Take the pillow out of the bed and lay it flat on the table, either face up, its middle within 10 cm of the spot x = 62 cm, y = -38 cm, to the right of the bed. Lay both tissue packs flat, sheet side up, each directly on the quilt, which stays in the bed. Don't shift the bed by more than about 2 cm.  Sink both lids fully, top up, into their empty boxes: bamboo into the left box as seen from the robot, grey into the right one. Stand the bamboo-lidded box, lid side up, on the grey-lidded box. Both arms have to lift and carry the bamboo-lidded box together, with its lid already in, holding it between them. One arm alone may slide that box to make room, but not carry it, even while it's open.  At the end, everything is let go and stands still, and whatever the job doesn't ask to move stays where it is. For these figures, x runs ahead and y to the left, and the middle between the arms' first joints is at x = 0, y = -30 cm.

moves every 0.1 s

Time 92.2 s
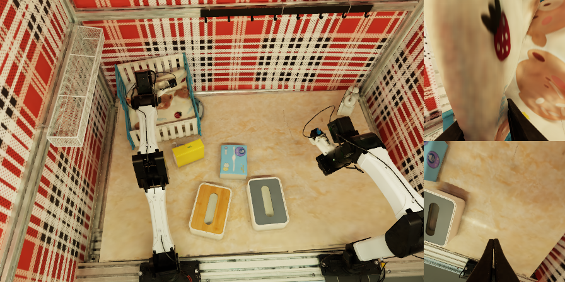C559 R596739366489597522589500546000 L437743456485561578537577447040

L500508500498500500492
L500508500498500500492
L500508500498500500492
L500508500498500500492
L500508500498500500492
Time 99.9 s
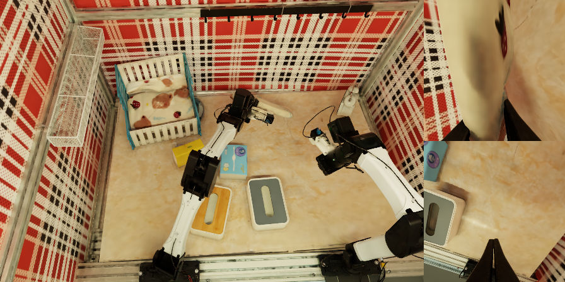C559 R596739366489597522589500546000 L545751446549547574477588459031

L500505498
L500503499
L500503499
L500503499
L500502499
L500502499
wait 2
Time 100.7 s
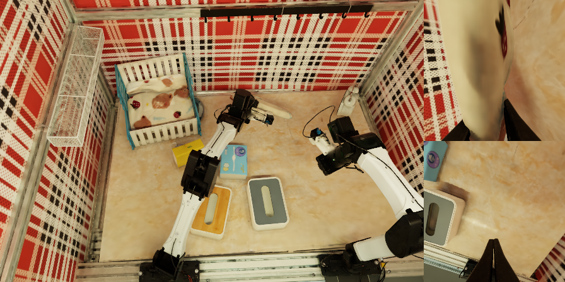C559 R596739366489597522589500546000 L545752446549547573477588459031

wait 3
L502511502
L503523505
L505534507
L506539509
L505531508
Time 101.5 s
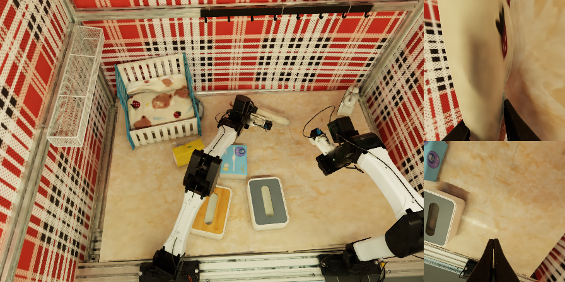C559 R596739366489597522589500546000 L546765446548551572475586455031

L505516507504500498500
L504502506504500498500
L503504504
L502505502502500499529
L502504502501500499529
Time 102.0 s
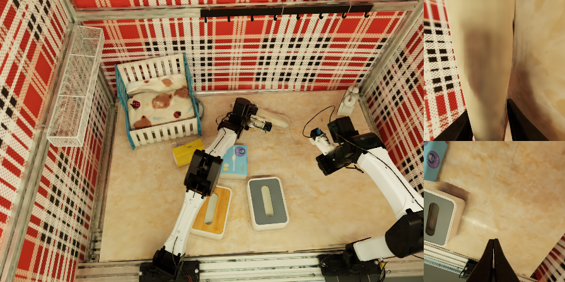C559 R596739366489597522589500546000 L546767447548548573477588458051

L502504501501500499517
L502502501
L502501502
L502500502
L497500494
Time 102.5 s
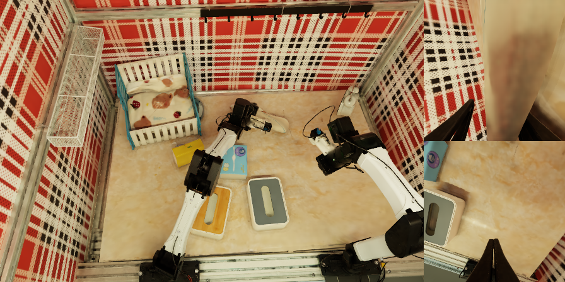C559 R596739366489597522589500546000 L546769448549548573477588458060

L492499487
L488496481
L485488478
L483488478
L482488479
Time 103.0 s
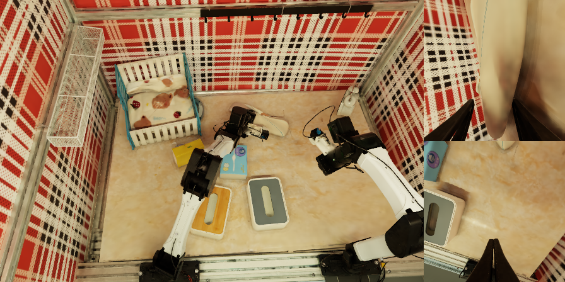C559 R596739366489597522589500546000 L543771440550547573477588459060

L484479483
L487470487
L487461491
L487453493
L489455496
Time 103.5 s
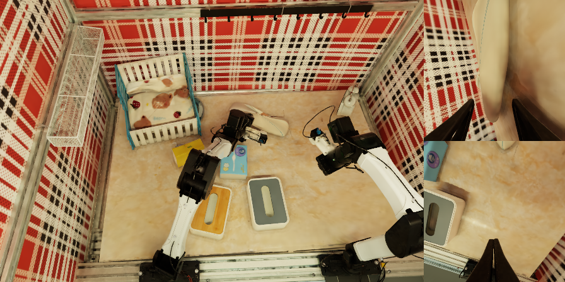C559 R596739366489597522589500546000 L541767434550549572476587457060

L490462500
L491472501
L491481501
L491481501
L491480501
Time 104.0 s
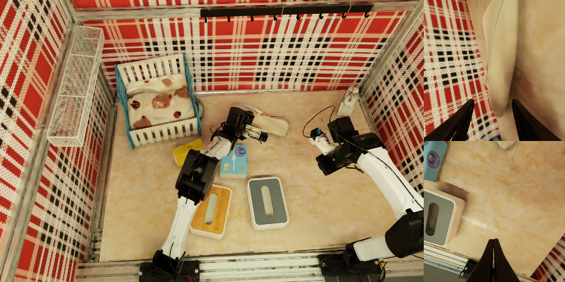C559 R596739366489597522589500546000 L540764433550549572476587457060

L492480502
L495482502
L498489501
hold
L501504499
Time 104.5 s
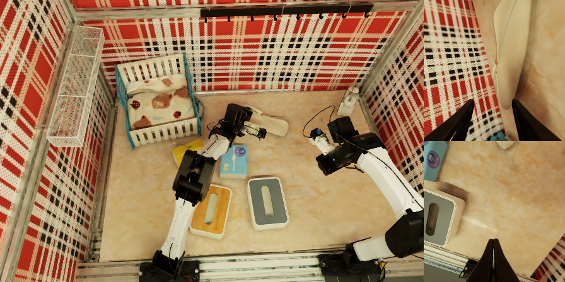C559 R596739366489597522589500546000 L539758434549547573477588459060

L501504499
L501504500
L501503500
L501503500
L501503500
L501503500
L501503500
L501503500
L475493491485490502506
L448484481470481502506
L425474471460472503508
L411459466458466503506
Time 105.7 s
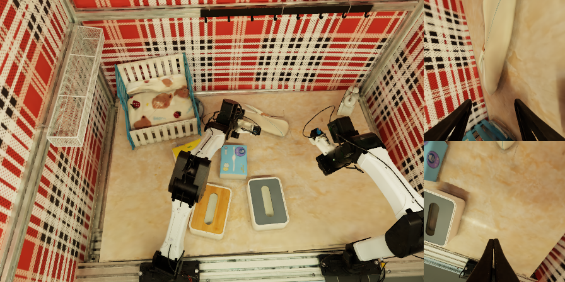C559 R596739366489597522589500546000 L526756429538567564484573434069

L408467454457464505509
L410487439452464506506
L414508425449464508508
L417515418448464509506
L420521414449464510508
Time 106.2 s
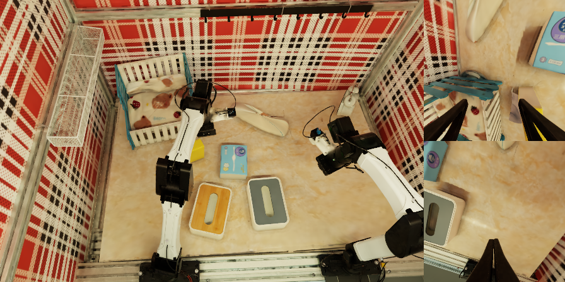C559 R596739366489597522589500546000 L494744414513592537518535408082

L423525413449465510505
L446525432461475509500
L470519454473486507500
L489511473485494505500
L498507484491498503500
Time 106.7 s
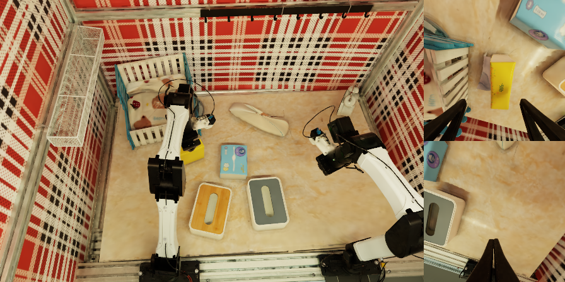C559 R596739366489597522589500546000 L478748397502600507541505409085

L498507489493499503500
L499507491494500503500
L499506493495500503500
L500505497497500502500
L499502499
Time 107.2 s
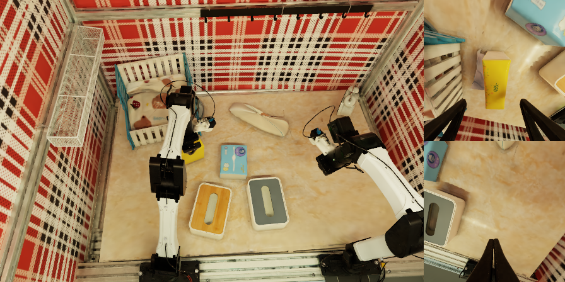C559 R596739366489597522589500546000 L477750395499600501542501409085

hold
hold
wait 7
L504509500500499499500
L507518499500497499500
L506533498500497500495
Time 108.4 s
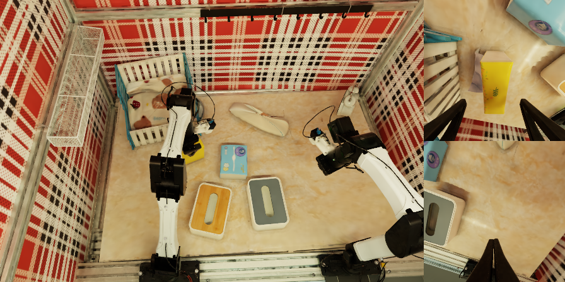C559 R596739366489597522589500546000 L477755394498600498543499410084

L506539500502498499495
L506524504504500499492
L505505509507500499492
L505491511508500498492
L505490506506500499492
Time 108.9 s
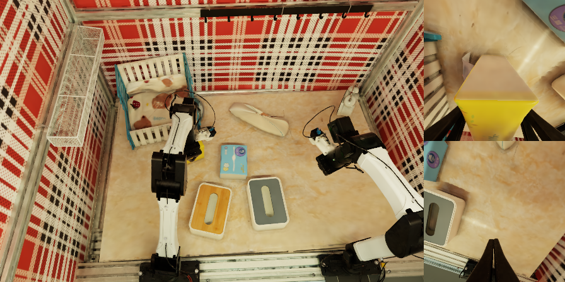C559 R596739366489597522589500546000 L478765394498600497544498410071

L504490502504500499492
L504490500503500499492
L503491499503500499492
L502495499502500499492
L502499499500500499492
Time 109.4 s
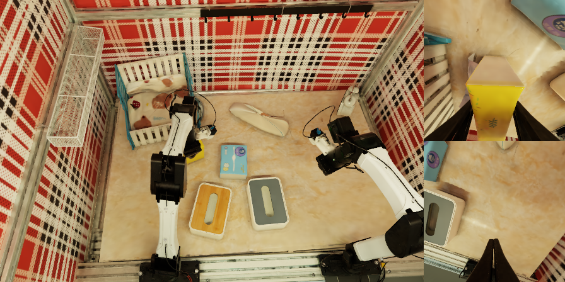C559 R596739366489597522589500546000 L478762394499600501544502410056

L501502500499500500492
L501502500499500500492
L501502500499500500492
L501502500499500500492
L501502500499500500492
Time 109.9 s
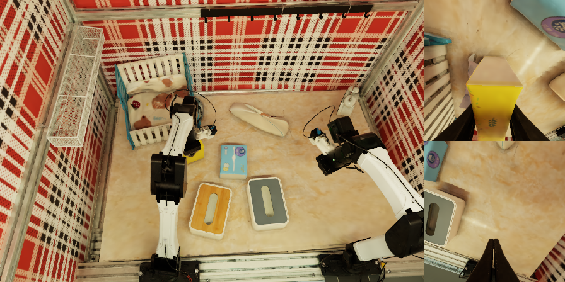C559 R596739366489597522589500546000 L479762394499600501544502410042

L500502500499500500492
L500502500499500500492
L500502501500500500492
L500503500499500500492
L500503500499500500492
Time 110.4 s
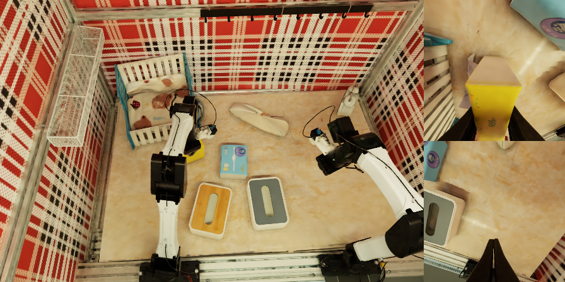C559 R596739366489597522589500546000 L479762394499600502544502410037

L500503500499500500495
L500503500499500500506
L500502499
hold
L499483499
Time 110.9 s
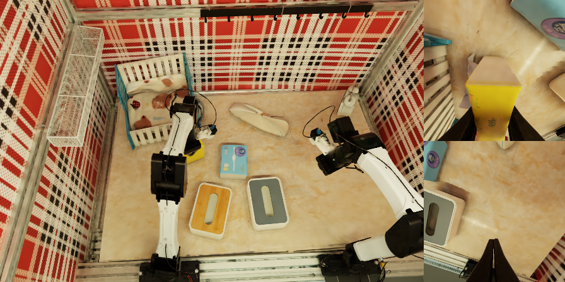C559 R596739366489597522589500546000 L479762394499600501544501410037

L499464499
L491444501507502500500
L482435498513504500500
L467432496521506501500
L455421502532507502500
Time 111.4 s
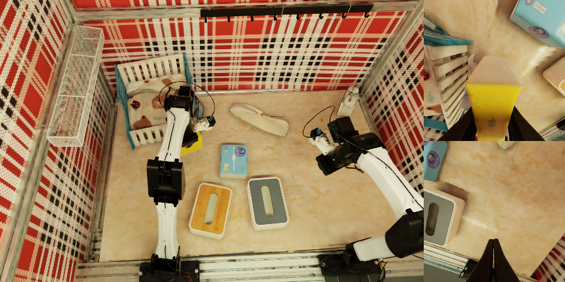C559 R596739366489597522589500546000 L475745395500599512541511410037

L443424517543509506500
L439431534550510511500
L437455552553511517500
L435472565554510522500
L436487572553508526500
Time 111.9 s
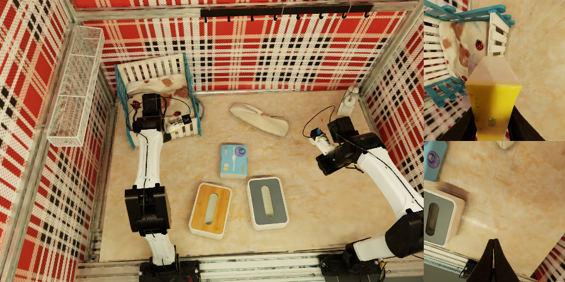C559 R596739366489597522589500546000 L452735402493583556530555422037

L438488576552506528500
L452477576544504523500
L461472577535502517500
L469474586532500511500
L479477591530500507500
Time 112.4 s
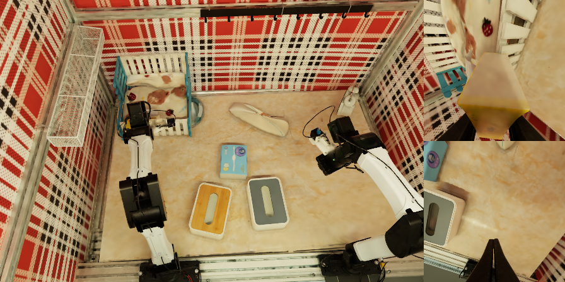C559 R596739366489597522589500546000 L436741412481571567515570430038

L500500500500500500500
hold
L502499495504500500500
L502499497503500500500
L502499497
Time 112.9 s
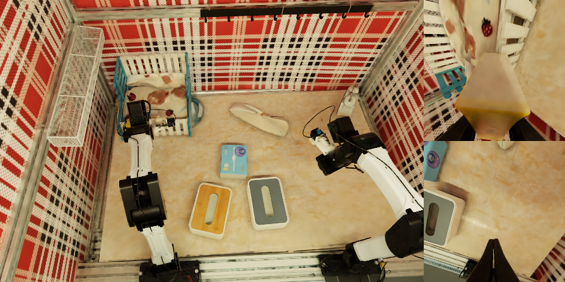C559 R596739366489597522589500546000 L435741412481572566514569429038

L501498498
L501498498
L502491495
L502484492
L501476490
L501468490
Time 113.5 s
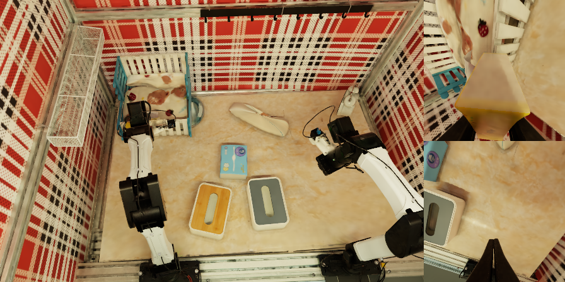C559 R596739366489597522589500546000 L436742410482575564515567427038

L498457494509504499500
L495445499515507499500
L493436505521511500500
L488433506523512500500
L491445508520510502500
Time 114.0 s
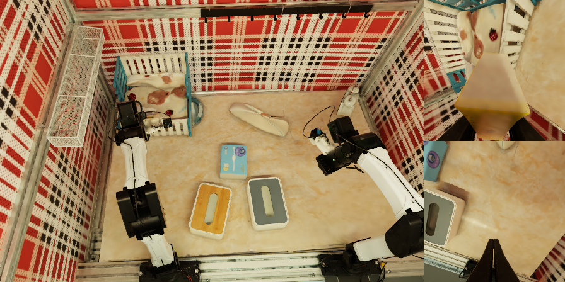C559 R596739366489597522589500546000 L435732408491569572512572432038

L496458508515507503500
L499466508512505503500
L498469507511503503500
L497469506510502504500
L497469506510501504500
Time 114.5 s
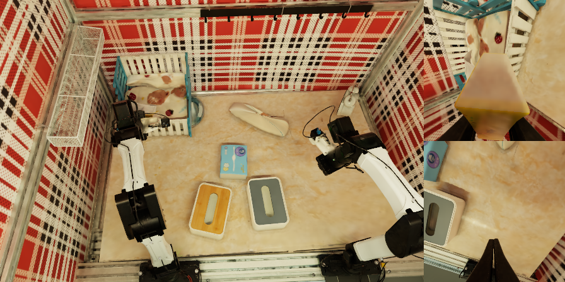C559 R596739366489597522589500546000 L436729408495566575509575434038

L496471505509501504500
L496476504508500503500
L496485503505500502500
L497496501
L498503500
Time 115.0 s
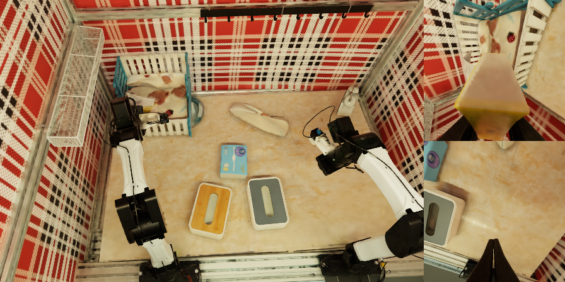C559 R596739366489597522589500546000 L435721410494559580506581441038

L499505500
L499505500
L499505500
L499504500
L500504500
L500504500
L500505500
L500505500
L497506512500498500500
L494509524502497501500
L492511535503496502500
L491512539505495502500
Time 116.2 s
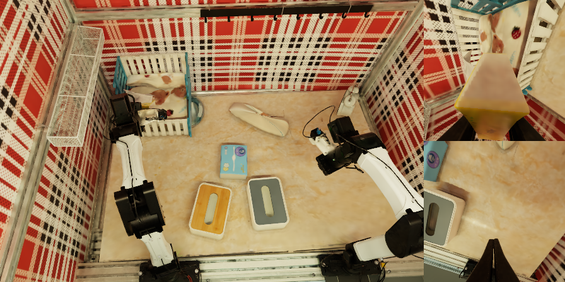C559 R596739366489597522589500546000 L432724416491558581507581442038

L493508540506495502500
L495503541508495503500
L495500542508495503500
L494501542508495503500
L495506539507495503500
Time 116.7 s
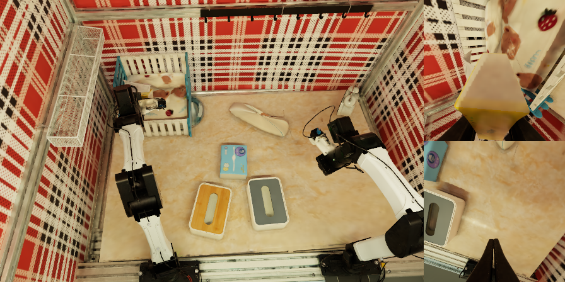C559 R596739366489597522589500546000 L428727431486553584506585448038

L496510536506496502500
L498514531504497501500
L499515528504498501500
L501510519503498501500
L502510517
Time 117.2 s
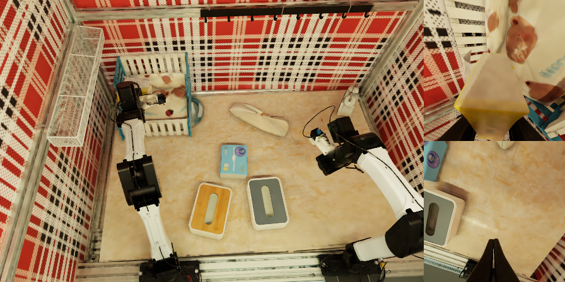C559 R596739366489597522589500546000 L426733441483551585506586450038

L503509516
L503509517
L503510513
L504510512
L504508511
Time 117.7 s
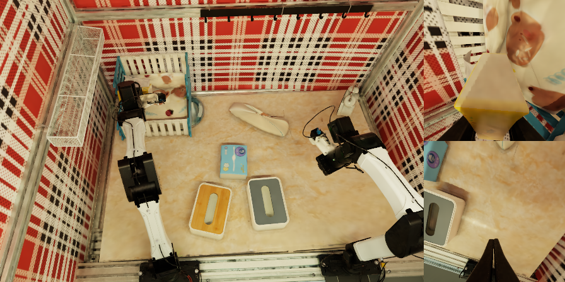C559 R596739366489597522589500546000 L425736444483550585506587450038

L504507512
L504508512
L504510512
L504510511
L505509509
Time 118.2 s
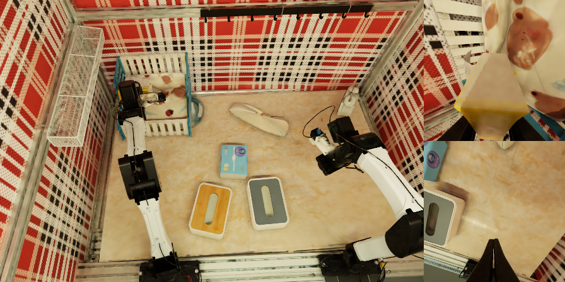C559 R596739366489597522589500546000 L425738447482550585506587451038

L505505507
L506503506
L505502506
L505502506
L505502505
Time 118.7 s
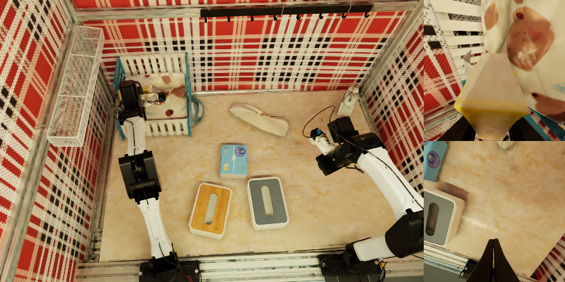C559 R596739366489597522589500546000 L425738447482549585506587451038

L505503504
L503503503
L500503501
L498503500
L498502499
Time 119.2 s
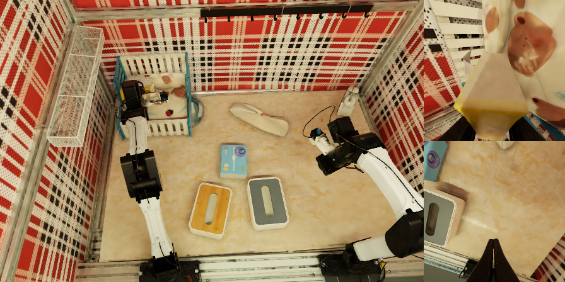C559 R596739366489597522589500546000 L426739449482548586506587452038

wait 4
L498508505
L497514511
L497515510
L498512506
L499505502
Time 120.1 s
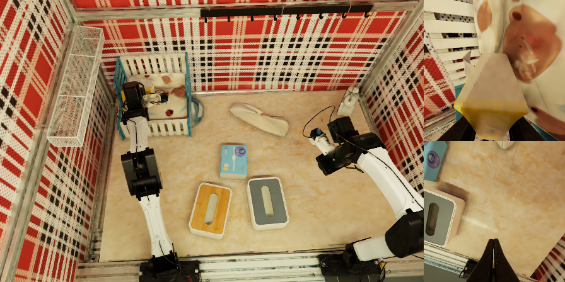C559 R596739366489597522589500546000 L426744451482549585506587451038

L500501501
L500504500500500500514
L501507498500500500512
L501509497499500499528
L501513495498500499521
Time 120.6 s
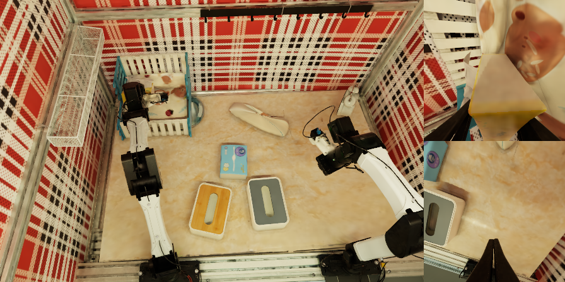C559 R596739366489597522589500546000 L426744452482547586506588453064

L501512491493500499512
L501512488488500499500
L502513484483500499500
L501512483480501499500
L501518481478501499500
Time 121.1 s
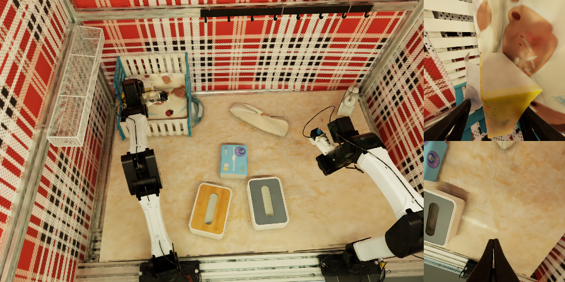C559 R596739366489597522589500546000 L425742450482554582507584446070

L502525478475501499500
L504531475473501498500
L503531473472501498500
L506512466477501499500
L509493458482501499500
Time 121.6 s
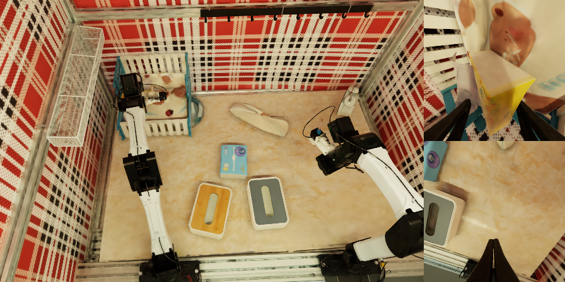C559 R596739366489597522589500546000 L425745446482570569508571430070

L509492462486501499500
L508485472492502500500
L506481483496502500500
L505487486497502500500
L505491488496502500500
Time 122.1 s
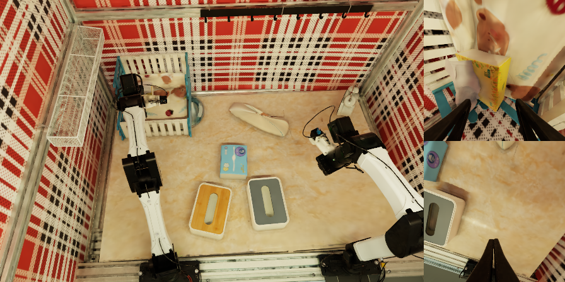C559 R596739366489597522589500546000 L426745441483575564509566425070

L504490489497502500500
L504490491
L503488494
L502489497
L501495500
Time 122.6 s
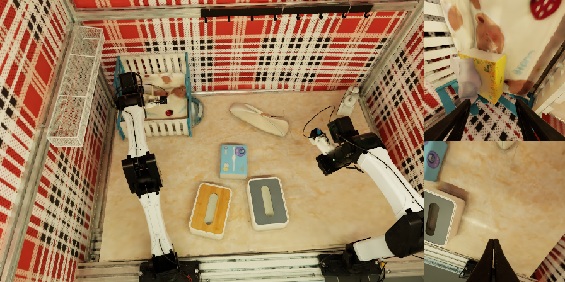C559 R596739366489597522589500546000 L427741438483576562508564424070

L501502501
L501505501
L501504502
L501504502
L501504502
L501504502
L500503502
L500503502
L500503502
L500505501
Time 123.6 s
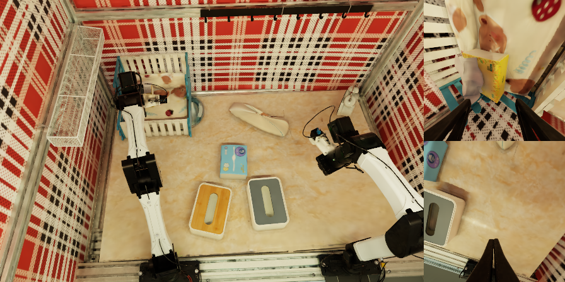C559 R596739366489597522589500546000 L427740438484576563508565424070

L500507500
L500507500
L504508487498501498495
L509508474498502496495
L512504463498504495492
L511479464505504495492
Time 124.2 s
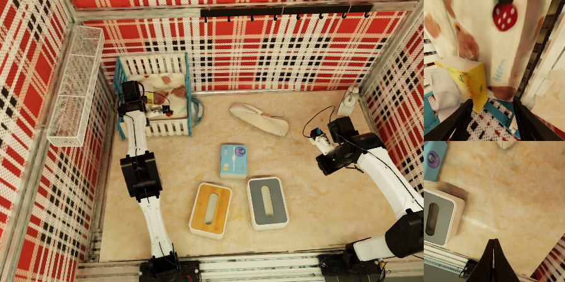C559 R596739366489597522589500546000 L431748430489580558508559420062

L512476465503505495492
L509488465499505495492
L503503473493505496492
L501514476487506497495
L499511482489505498500
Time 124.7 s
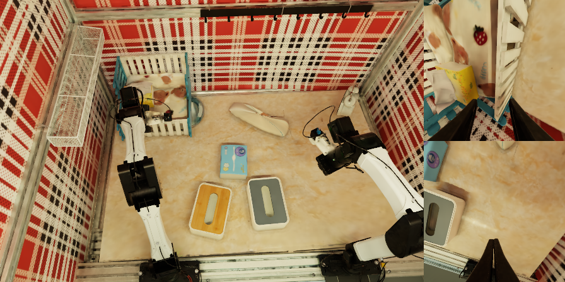C559 R596739366489597522589500546000 L435747420497584554506554416050

L498515490492503499500
L497522495494502499500
L497521497495501499500
L496519499496500499500
L496515501
